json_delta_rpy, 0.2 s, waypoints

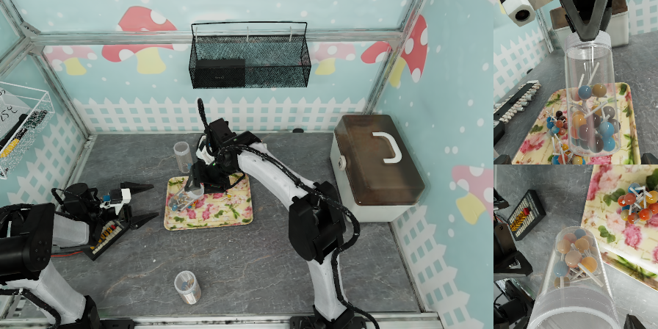R 338 50 183, -3 64 -77, 24 -74 -63, 56. L 323 187 144, 31 -95 -5, -92 -29 -27, 83. Camera -123 -80 864, 63 -2 -78, -2 -100 1

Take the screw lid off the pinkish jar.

{"right": {"position": {"x": 10.1, "y": 14.6, "z": 15.4}, "rotation": {"roll": 4.0, "pitch": -1.1, "yaw": 0.1}, "grip": 0.48}, "left": {"position": {"x": -0.1, "y": 0.7, "z": -0.1}, "rotation": {"roll": 0.0, "pitch": -0.1, "yaw": 0.2}, "grip": 0.90}}
